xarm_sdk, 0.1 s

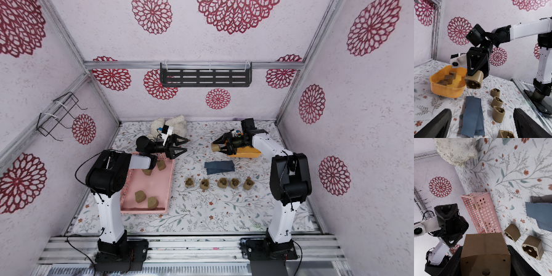R 426 -100 160, 13 88 -46, -33 -40 -85, 45. L 407 63 194, 2 -100 8, -96 0 28, 71. Camera -52 -41 799, 64 -1 -77, -1 -100 0
right.set_servo_cartesian([426.5, -100.3, 159.5, -118.3, 14.1, -15.7])
right.set_gripper_position(433)
left.set_servo_cartesian([407.1, 62.6, 194.2, 74.2, -73.3, 16.2])
left.set_gripper_position(693)

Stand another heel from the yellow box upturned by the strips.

right.set_servo_cartesian([418.6, -60.3, 198.0, -103.2, 11.4, -10.0])
right.set_gripper_position(288)
left.set_servo_cartesian([407.4, 55.9, 192.5, 75.0, -72.4, 15.5])
left.set_gripper_position(699)
